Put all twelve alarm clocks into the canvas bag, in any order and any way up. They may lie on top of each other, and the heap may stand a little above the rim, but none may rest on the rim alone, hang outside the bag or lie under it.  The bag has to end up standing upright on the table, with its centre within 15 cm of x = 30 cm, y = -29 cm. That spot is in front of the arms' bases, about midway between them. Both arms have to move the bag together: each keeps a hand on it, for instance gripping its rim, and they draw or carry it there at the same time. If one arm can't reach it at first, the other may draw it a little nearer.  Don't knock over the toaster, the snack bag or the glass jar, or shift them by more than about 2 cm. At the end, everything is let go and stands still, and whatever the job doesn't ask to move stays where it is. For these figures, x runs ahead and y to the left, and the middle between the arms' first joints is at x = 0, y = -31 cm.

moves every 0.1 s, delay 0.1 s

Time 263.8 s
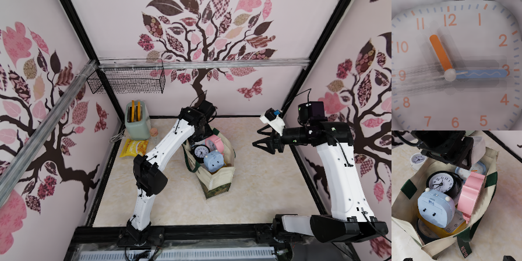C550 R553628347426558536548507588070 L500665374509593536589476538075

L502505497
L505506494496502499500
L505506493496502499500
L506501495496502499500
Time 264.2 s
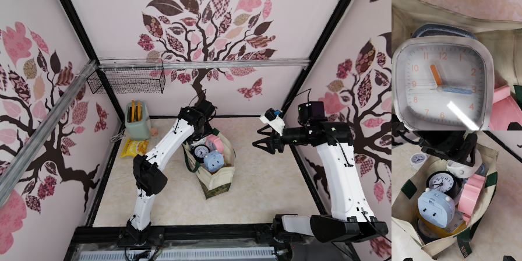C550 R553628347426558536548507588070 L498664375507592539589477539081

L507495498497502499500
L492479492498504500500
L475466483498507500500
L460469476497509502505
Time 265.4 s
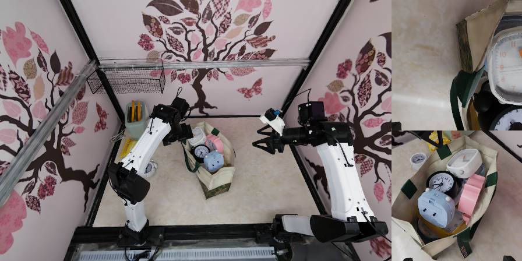C550 R553628347426558536548507588070 L475660366506596527596487526085

L476499487502512499500
L470506484500513500500
L477500490502509499500
L479502491503510499500
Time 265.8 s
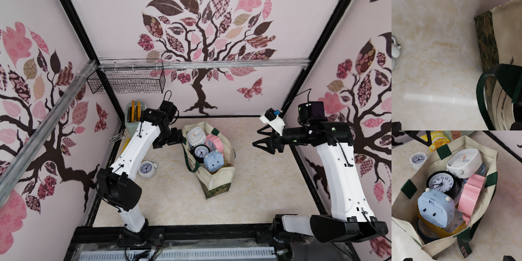C550 R553628347426558536548507588070 L463663361506597524598490518085

L479506490503511499500
L473512487501512499500
L479505492502509499500
L481506493503510499500
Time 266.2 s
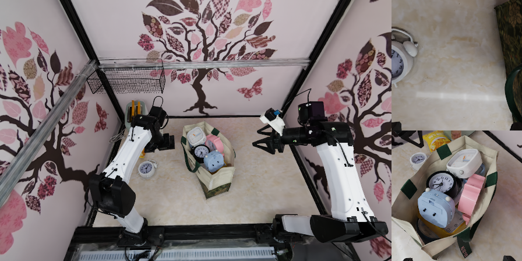C550 R553628347426558536548507588070 L453668358505598521599492511085

L481509492503512499500
L475516488502512499500
L481508492503509499500
L484509494504510499500
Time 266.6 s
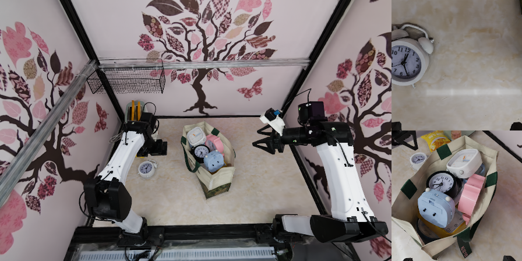C550 R553628347426558536548507588070 L446674355505598518600494504085

L483511494504511500500
L477518490503512500500
L482510494503509500500
L483510495503510500500
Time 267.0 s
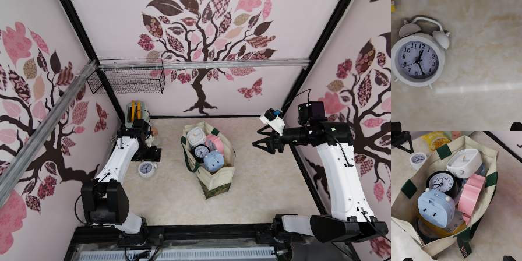C550 R553628347426558536548507588070 L436682350504599515600496496085

L482512496504511500500
L478518492503511500500
L483513494503509499500
L488508498504509499500
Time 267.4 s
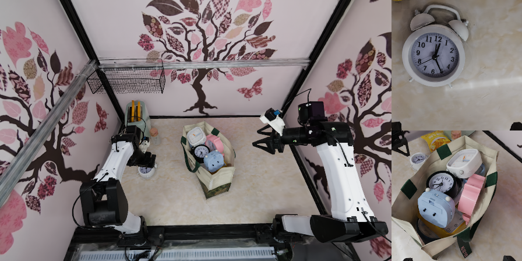C550 R553628347426558536548507588070 L429690347503599512599498489085

L491504500505509499500
L491506498504507499500
L492505497503506499500
L495502499504505499500
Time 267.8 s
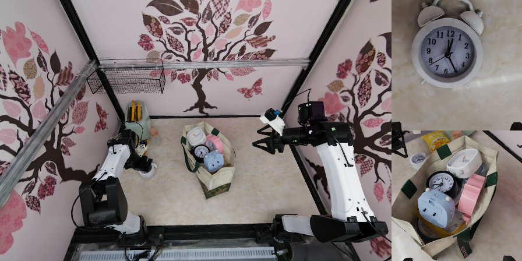C550 R553628347426558536548507588070 L424694346503599512598499482085

L496500500504505498500
L497500499503504498500
L498500499503503498500
L499501499503503498500
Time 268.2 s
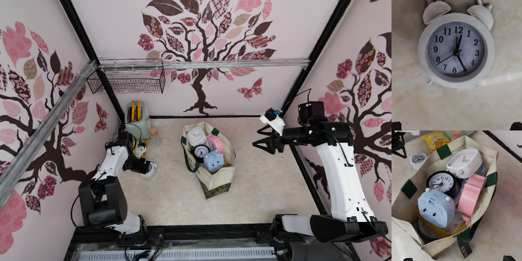C550 R553628347426558536548507588070 L421696345502599512598500479085

L499501498502503498500
L500499499502502498500
L502497500503501498500
L503497500502501498500
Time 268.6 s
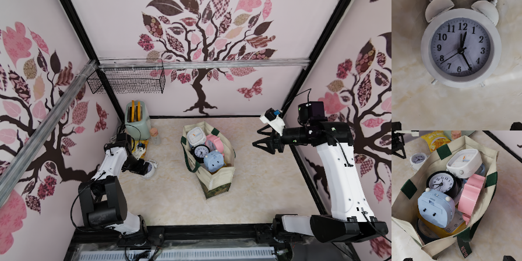C550 R553628347426558536548507588070 L420698344502599512597501476085

L504497499502500497500
L504496500502500497500
L504496500502500497500
L504496500502500498500
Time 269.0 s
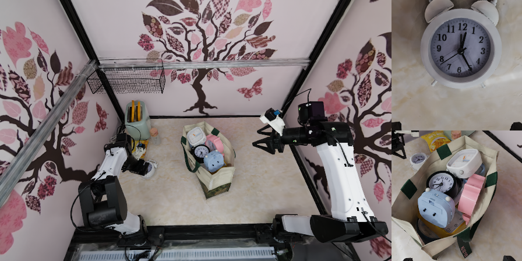C550 R553628347426558536548507588070 L420698344502599512597501476085

L503496500
L502497500
L501498500
hold
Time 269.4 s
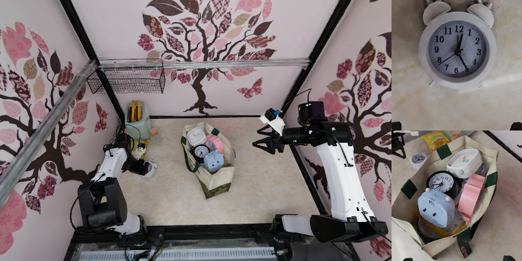C550 R553628347426558536548507588070 L420697345504599514597500476085

hold
hold
L500511498500501500500
L500521497500502500500
L501532500
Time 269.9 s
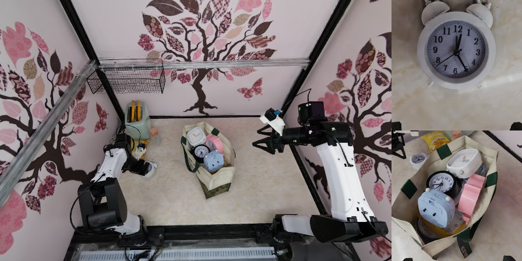C550 R553628347426558536548507588070 L421698344504599514597499476085

L500534506
L499526510
L500525512
L501522511
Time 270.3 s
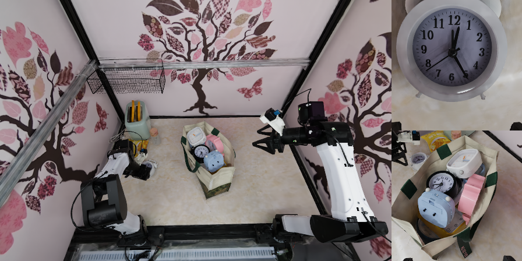C550 R553628347426558536548507588070 L421707343505599513597499475085

L501523510
L501518507
L501516506
L502514506
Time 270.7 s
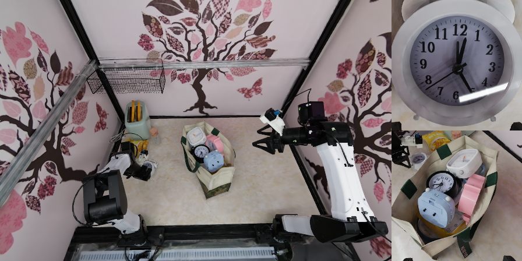C550 R553628347426558536548507588070 L420712344504599515597500475085

L503515504
L503516503
L503516503
L502516503
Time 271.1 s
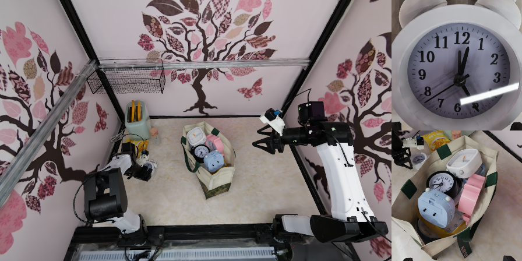C550 R553628347426558536548507588070 L420715345504599515597500475085

L503514503
L502511503
L503508502
L502507501
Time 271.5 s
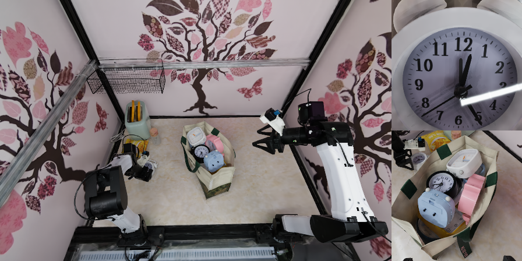C550 R553628347426558536548507588070 L421717346504599516597500474085

L503507500
L503507500
L502506499
L501503499
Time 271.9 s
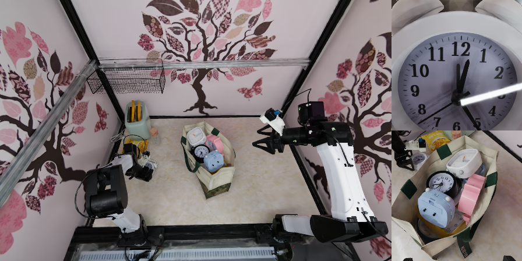C550 R553628347426558536548507588070 L421718346504599515597500474085

hold
hold
hold
L500501500499501500460
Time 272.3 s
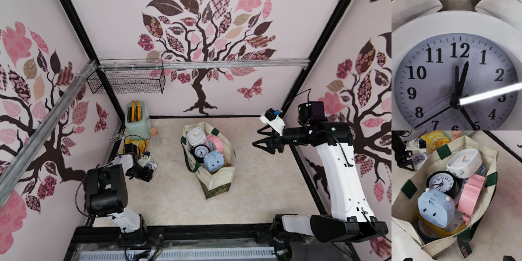C550 R553628347426558536548507588070 L421718346504599515597500474085

L500501500499501500460
L500500500500501500473
L500500500500501500476
L500500500500501500476
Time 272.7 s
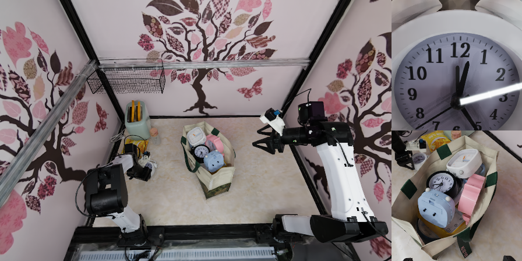C550 R553628347426558536548507588070 L421718346504599515597499474064

L500500500500501500476
hold
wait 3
L500489500
L500478500499500500490
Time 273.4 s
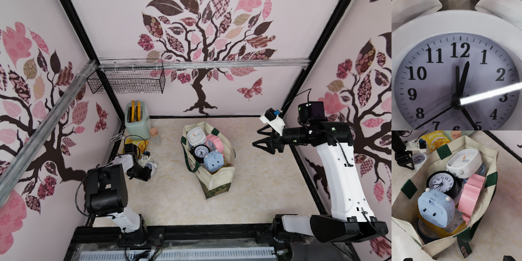C550 R553628347426558536548507588070 L421718346504599515597500474064

L501461502
L502446504502498500490
L513433505505494499490
L524427504506490498490
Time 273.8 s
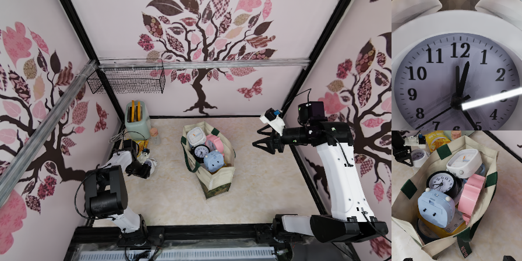C550 R553628347426558536548507588070 L422710347505599513596499474064

L535429502506485497490
L539432500506481496490
L541436499506478495490
L541438500506475495490
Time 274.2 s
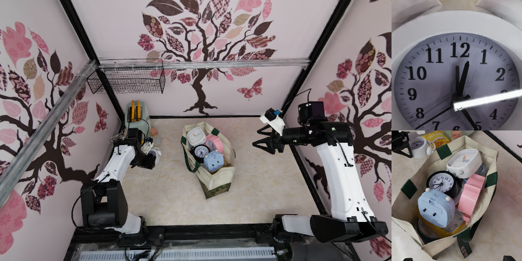C550 R553628347426558536548507588070 L434690350506598520598498480064

L542439502507473495490
L542439503508472495490
L542441503509471495490
L542444505510470495490
